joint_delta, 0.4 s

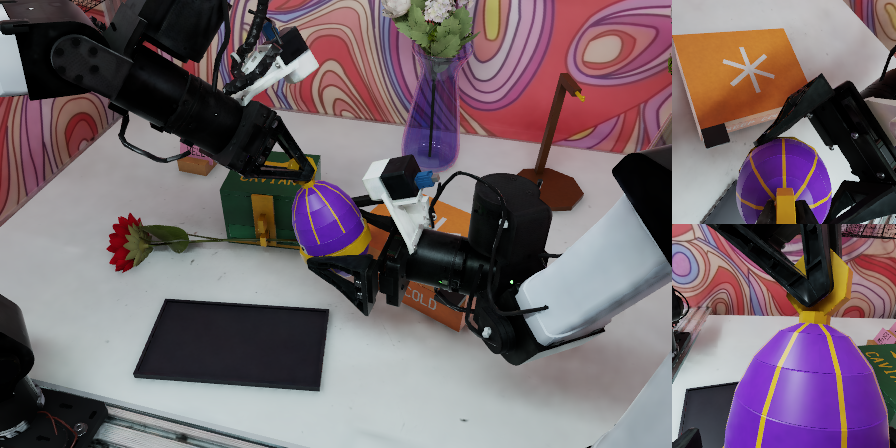R joints 35 87 19 63 -48 -8, 209 -10 163, 13 99 -4, 99 -13 8, 91. L joints -44 67 60 -34 15 -13, 221 34 234, 35 -69 -64, -66 -66 36, 8. Camera -243 -130 566, 74 20 -64, 26 -97 0

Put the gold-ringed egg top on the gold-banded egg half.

R578353558146752436501 L463503516489401381492
